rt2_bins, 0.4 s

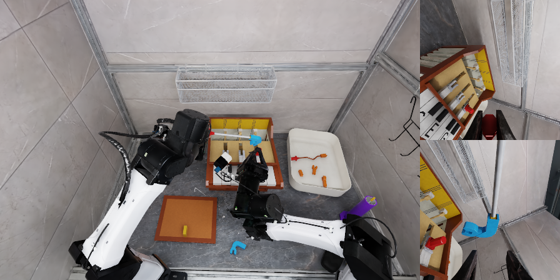R 312 -6 371, 96 -21 21, -26 -28 92, 35. L 328 165 440, 87 -10 -49, 47 -17 87, 17. Camera -102 92 877, 67 7 -73, 8 -100 -2

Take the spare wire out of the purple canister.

0 129 91 120 155 132 116 156 127 120 132 149 118 112 255
